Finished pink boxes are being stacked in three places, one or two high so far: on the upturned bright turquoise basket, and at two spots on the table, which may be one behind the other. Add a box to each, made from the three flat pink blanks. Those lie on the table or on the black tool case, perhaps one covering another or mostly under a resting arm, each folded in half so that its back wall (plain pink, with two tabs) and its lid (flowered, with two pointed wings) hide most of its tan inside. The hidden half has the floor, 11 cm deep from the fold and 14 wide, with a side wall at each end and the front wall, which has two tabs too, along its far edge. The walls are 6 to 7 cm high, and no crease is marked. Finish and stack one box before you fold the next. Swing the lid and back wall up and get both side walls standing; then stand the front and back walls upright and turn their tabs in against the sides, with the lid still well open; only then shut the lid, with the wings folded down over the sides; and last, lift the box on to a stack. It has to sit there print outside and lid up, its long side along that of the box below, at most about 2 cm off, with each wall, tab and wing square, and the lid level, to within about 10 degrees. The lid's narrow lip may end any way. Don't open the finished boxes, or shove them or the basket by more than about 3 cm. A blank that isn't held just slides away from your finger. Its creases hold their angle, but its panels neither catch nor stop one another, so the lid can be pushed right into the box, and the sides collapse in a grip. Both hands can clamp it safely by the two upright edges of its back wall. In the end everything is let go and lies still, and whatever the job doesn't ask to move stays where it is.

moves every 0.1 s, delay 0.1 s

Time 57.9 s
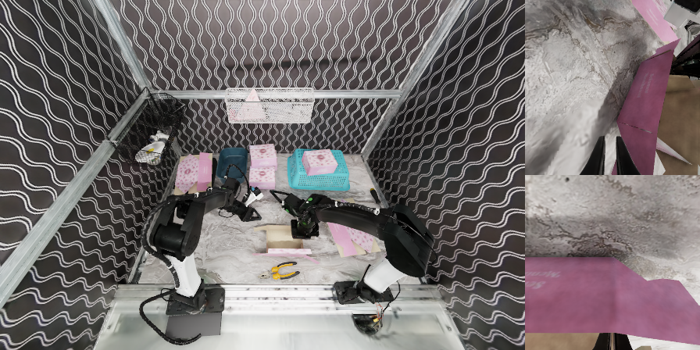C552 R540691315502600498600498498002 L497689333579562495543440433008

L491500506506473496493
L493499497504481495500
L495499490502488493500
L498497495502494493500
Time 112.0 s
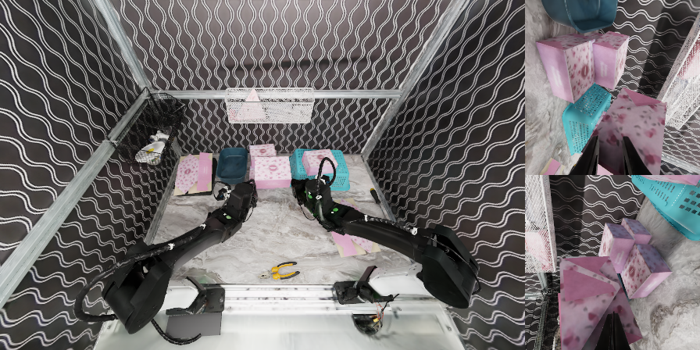C552 R531648362469534589530592475000 L491651360521535591490408537024

R473504527496485497500 L514495531496509500500
R472502525497485498500 L515493529498509499500
R472501527498485499500 L514494531499509498500
R472503528498485500500 L514495533499508498500
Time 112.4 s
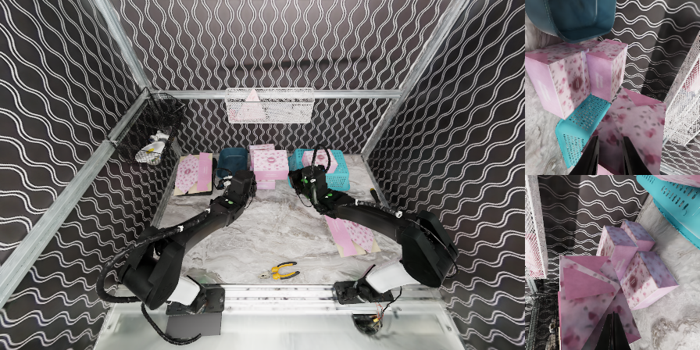C552 R529649373468538587534590473000 L489651371518538591491409540024

R472503524498486500500 L516495529499509497500
R472504525498486500500 L515496531499508498500
R471504527498485500500 L515496531499508497500
R472503521498486501500 L516495527500508497500
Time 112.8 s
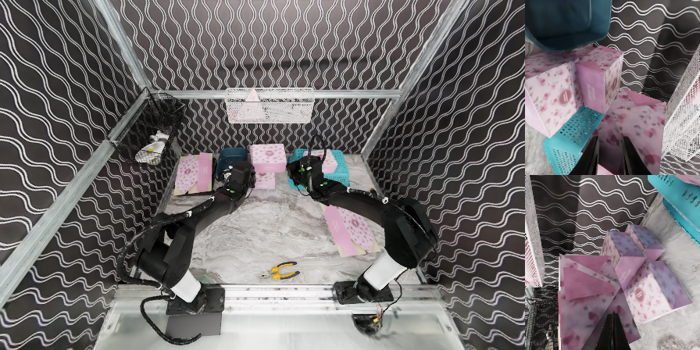C552 R528650385465538586535590474000 L488651381516538591491409540024

R471505523498486501500 L516497528499509497500
R471506524498486500500 L516497530499508498500
R470505529498485500500 L516496535499508498500
R470507527498485500500 L517497534499508498500
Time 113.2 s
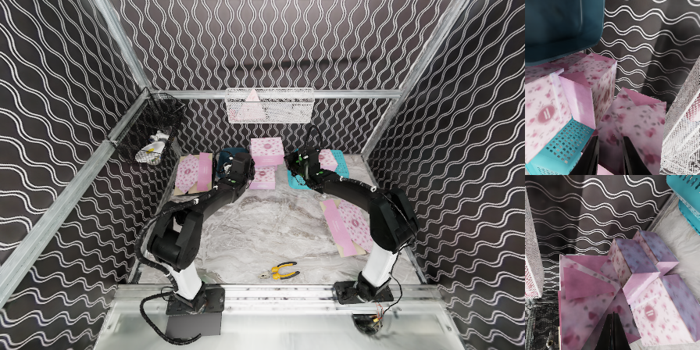C552 R526649397463538585535590475000 L487651392514538591489409539024

R472509512497486500500 L518499520499509498500
R472509508496486500500 L518499517498509498500
R472509506496487500500 L519499515498509498500
R473507505497487500500 L519497514499509498500
